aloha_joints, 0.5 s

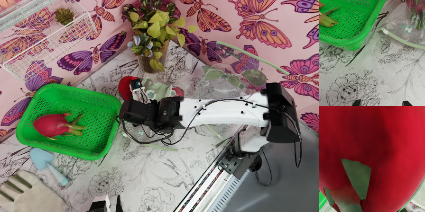R joints 36 99 74 -33 29 51, 391 -120 148, 66 -11 -74, -34 -93 -16, 14. L joints -36 42 35 -27 2 2, 220 138 193, 66 -51 -56, -61 -79 0, 36. Camera 163 7 749, 27 -29 -92, -73 -69 1
[-0.625, 0.737, 0.606, -0.466, 0.030, 0.030, 0.40, 0.626, 1.728, 1.294, -0.583, 0.508, 0.888, 0.16]

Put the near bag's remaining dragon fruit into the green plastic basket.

[-0.625, 0.737, 0.606, -0.466, 0.030, 0.030, 0.40, 0.636, 1.979, 1.614, -0.498, 0.417, 0.595, 0.00]
